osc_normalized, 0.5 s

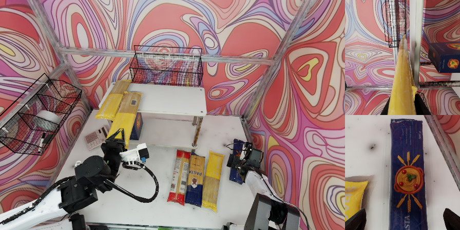R 339 -420 80, 60 -19 -78, -31 -95 -1, 93. L 275 132 379, 100 -2 1, 1 5 -100, 23. Camera -61 -64 861, 68 2 -74, 5 -100 2

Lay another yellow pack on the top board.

[0.017, -0.007, -0.090, 0.000, 0.002, -0.001, -1.00, 0.377, -0.012, -0.134, 0.009, 0.059, -0.004, 1.00]
